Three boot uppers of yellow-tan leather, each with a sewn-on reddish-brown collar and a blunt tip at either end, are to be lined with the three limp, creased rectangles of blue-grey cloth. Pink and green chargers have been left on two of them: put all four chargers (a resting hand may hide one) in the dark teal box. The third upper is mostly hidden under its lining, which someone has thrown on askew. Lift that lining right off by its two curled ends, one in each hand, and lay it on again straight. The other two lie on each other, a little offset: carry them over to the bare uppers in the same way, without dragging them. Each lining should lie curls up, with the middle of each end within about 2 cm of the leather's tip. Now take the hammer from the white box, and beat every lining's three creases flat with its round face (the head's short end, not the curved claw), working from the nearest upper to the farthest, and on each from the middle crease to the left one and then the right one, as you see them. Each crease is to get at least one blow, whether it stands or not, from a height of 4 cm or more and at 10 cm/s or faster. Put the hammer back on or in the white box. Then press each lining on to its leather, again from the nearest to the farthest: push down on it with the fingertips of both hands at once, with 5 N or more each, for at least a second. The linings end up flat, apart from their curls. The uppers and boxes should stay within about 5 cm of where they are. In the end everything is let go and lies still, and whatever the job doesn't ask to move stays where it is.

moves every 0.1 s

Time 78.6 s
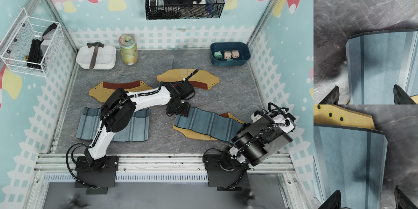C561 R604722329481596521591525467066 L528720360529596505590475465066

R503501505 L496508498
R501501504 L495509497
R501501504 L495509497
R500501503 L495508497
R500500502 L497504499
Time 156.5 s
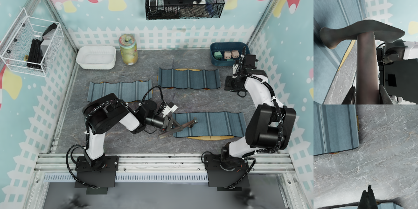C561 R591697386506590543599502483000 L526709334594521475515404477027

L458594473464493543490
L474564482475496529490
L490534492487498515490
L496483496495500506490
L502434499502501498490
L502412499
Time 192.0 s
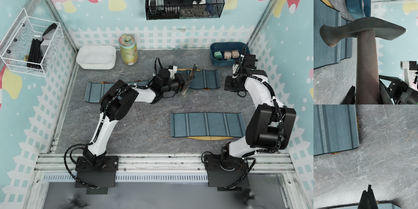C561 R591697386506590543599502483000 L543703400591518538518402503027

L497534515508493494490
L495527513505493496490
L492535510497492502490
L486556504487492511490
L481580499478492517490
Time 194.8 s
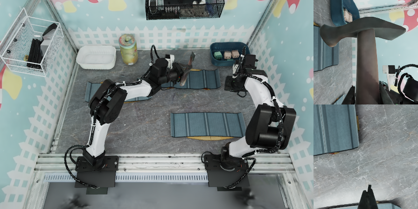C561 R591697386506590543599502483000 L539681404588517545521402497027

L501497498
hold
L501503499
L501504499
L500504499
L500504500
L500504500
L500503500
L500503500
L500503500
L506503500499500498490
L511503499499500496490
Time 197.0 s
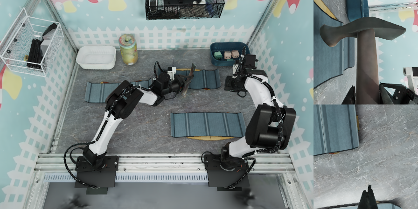C561 R591697386506590543599502483000 L544706405589512545514401499027

L488580486482499513490
L482602480474499519490
L479611476471499521490
L476621473468499524490
L484585482479499516490
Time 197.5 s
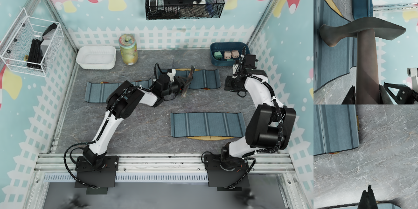C561 R591697386506590543599502483000 L543708404588513545515401501027

L493549492491500508490
L495493495498500503490
L498438499505500499490
L491416498504500503490
L485398499506500505490
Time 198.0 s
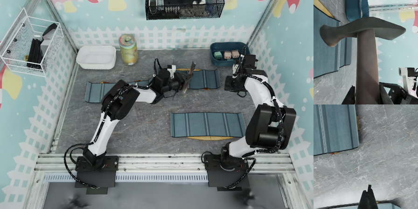C561 R591697386506590543599502483000 L543694404588514545516401500027

L487426499506500505490
L492470500502500506490
L495517503497500508490
L497546504491500511490
L497547504491500510490
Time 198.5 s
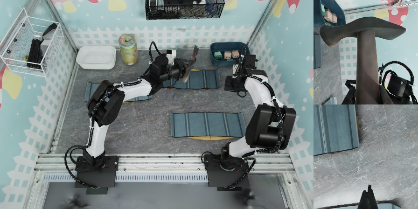C561 R591697386506590543599502483000 L541671403589509545514401492027

L497540504494500508490
L497533504496500506490
L498524502497500505490
L499512499
L501500498
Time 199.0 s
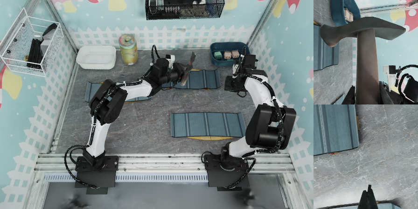C561 R591697386506590543599502483000 L540682404587518545521402498027

L502494498
L502493499
L502493499
L501493499
L501493499
L501493499
L501494499
L501495500
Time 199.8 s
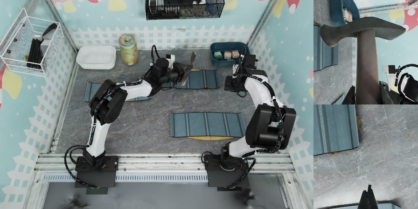C561 R591697386506590543599502483000 L540682404588517545521402497027

L500495500
L500496500
L500497500
L500497500
L500497500
L500497500
L500497500
L507515500500500495490
L513534500500500491490
L512554501500500492490
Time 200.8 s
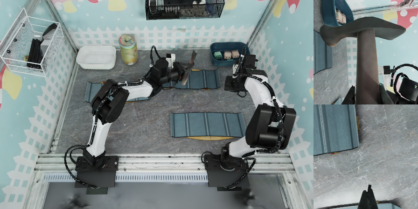C561 R591697386506590543599502483000 L541681405588509546514401493027

L508575499497500497490
L504582498495500500490
L501574498496499500490
L499560497494499502490
L496553495491499504490
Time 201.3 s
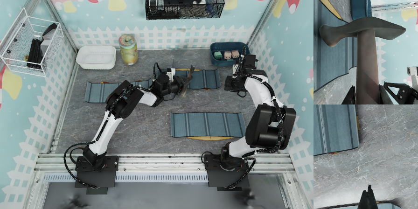C561 R591697386506590543599502483000 L543708404588513545515401498027

L488577486480498513490
L479612476468498522490
L475624472464497525490
L471634468461497528490
L481599479472498520490
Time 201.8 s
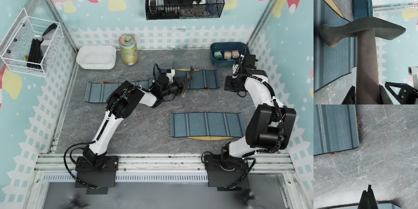C561 R591697386506590543599502483000 L542709404588513545515401498027

L491563489483499512490
L495498495493499505490
L499434500503499499490
L493412500502499502490
L487394501504499504490
L488419501504500504490
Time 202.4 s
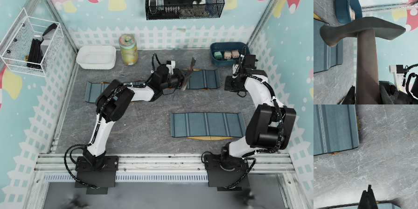C561 R591697386506590543599502483000 L541685403589512545515401496027

L493461501501500504490
L496505503497500506490
L496533504492499509490
L496534504492499509490
L496528505494499507490
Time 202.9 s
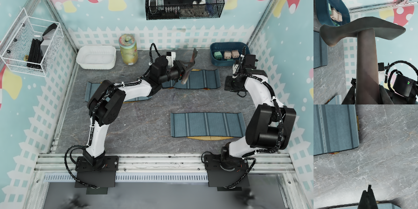C561 R591697386506590543599502483000 L540675403589512544516402493027

L497523505495499505490
L498517503497499503490
L500509501
hold
L501496500
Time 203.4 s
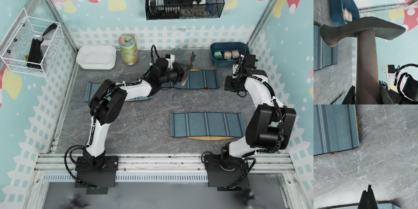C561 R591697386506590543599502483000 L540682404588517545521402498027

L501496499
L501496499
L501496500
L501496500
L501496499
L501496499
L500497499
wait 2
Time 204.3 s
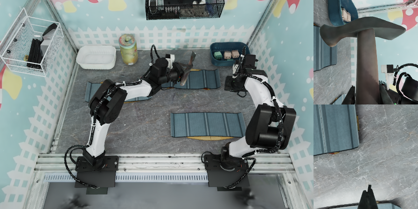C561 R591697386506590543599502483000 L540681404588516545520402497027

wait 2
L500498500
L491498501
L482498502500499498490
L467498503500498497490
L454491506501497495490
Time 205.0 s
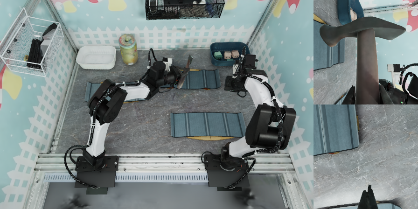C561 R591697386506590543599502483000 L534688403587520545522402500027

L452479507503497493490
L458468507505497490490
L472464503506499490490
L482467498505501491490
L491492496503503494490
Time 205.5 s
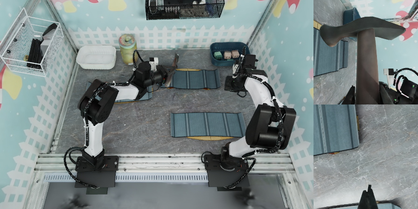C561 R591697386506590543599502483000 L520686406585515551517402500027

L496517496502503495490
L498537498501502497490
L499554500
L498565501
L498565501
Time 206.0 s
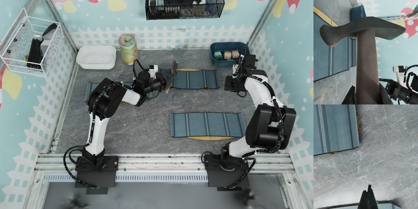C561 R591697386506590543599502483000 L519702405586513549516401498027

L497554499494500500490
L495544496490500502490
L490557490480499508490
L485580484470499513490
L483589481467498515490
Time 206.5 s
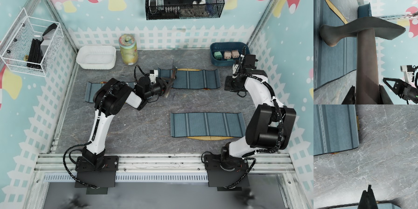C561 R591697386506590543599502483000 L519709405586512549515401497027

L482596478464498516490
L488561488477499510490
L495526498490500503490
L496480500495500501490
L496436502500500499490
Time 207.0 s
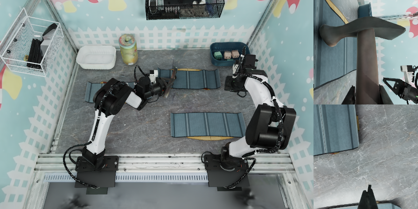C561 R591697386506590543599502483000 L519709404586512549515401498027

L490413502500500503490
L484397502502500505490
L485426503502500505490
L491467503499501505490
L497508501494501506490
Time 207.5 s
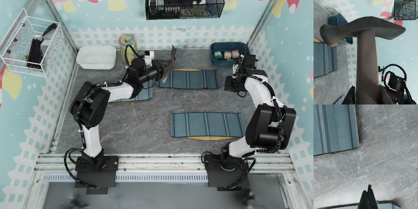C561 R591697386506590543599502483000 L515674406586507551514402489027

L499529499489502507490
L499525499491501506490
L500518500494501504490
L500513501496501503490
L500508501497501502490
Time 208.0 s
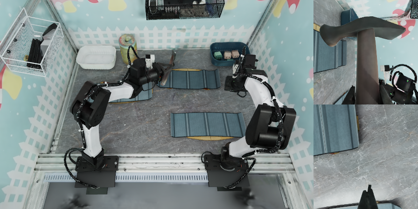C561 R591697386506590543599502483000 L515680405586516549520402497027

L499502502
L500495502
L500492502
L501492502
L501492502
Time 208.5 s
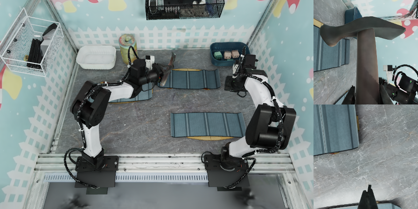C561 R591697386506590543599502483000 L515683405586518548521402500027

L501493502
L501495501
L500497500
hold
L500498500
L500498500
L500498500
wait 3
L504498500501500497490
L509498500501500494490
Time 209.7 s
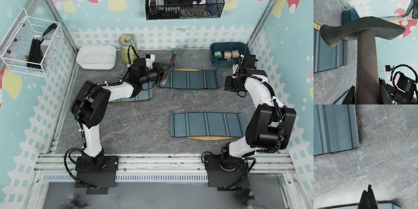C561 R591697386506590543599502483000 L515680405586516549519402497027

L511499500500500493490
L512503500499500493490
L509523500498499496490
L508540499498500497490
L506555497
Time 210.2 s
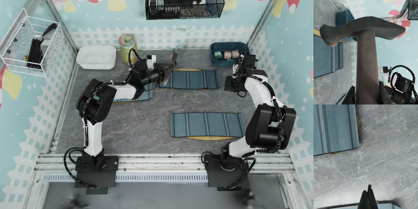C561 R591697386506590543599502483000 L517684407587509549513401494027

L504567495496500500490
L502570494496499500490
L502566494
L500557491494499501490
L498550488489499504490
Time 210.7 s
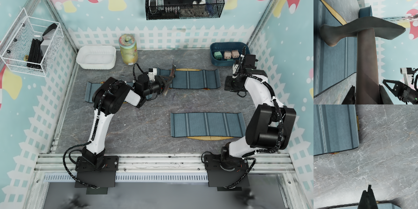C561 R591697386506590543599502483000 L518709407586512549515401498027

L492563479478499509490
L486592470465498516490
L483602466461498518490
L481612462458497520490
L488578474471498513490
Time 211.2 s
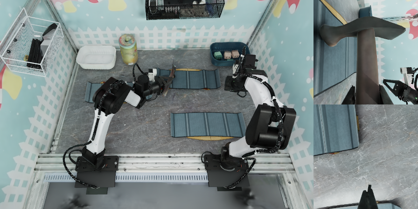C561 R591697386506590543599502483000 L517709407586512549515401498027

L496543485484499507490
L498488489493500503490
L500434494501500500490
L494412494501500503490
L488396495503500505490
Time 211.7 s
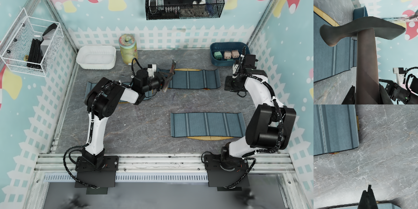C561 R591697386506590543599502483000 L517694406586512549515401498027

L490427495502500505490
L493472496498500506490
L495516497492500508490
L497539496487500509490
L497535496489500507490
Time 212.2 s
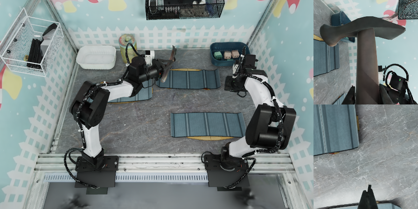C561 R591697386506590543599502483000 L516675406586510549516402492027

L498526497492500505490
L498521497494500504490
L499516498496500503490
L499509499
L500502500
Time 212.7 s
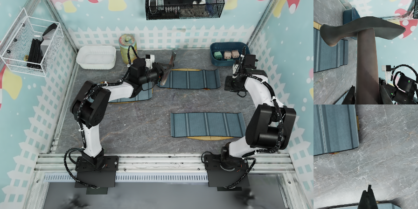C561 R591697386506590543599502483000 L515681405586517548521402499027

L500497500
L500496500
L500496500
L500496500
L500496500
L500496500
L500496500
L500496500
L500496501
L500496501
L500497500
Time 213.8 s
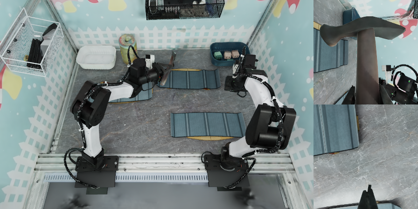C561 R591697386506590543599502483000 L515681405586517549520402498027

L500497500
L500498500
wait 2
L509498500
L518498499500500499490
L535498498
L549497498500500497490
L567496496499500496490
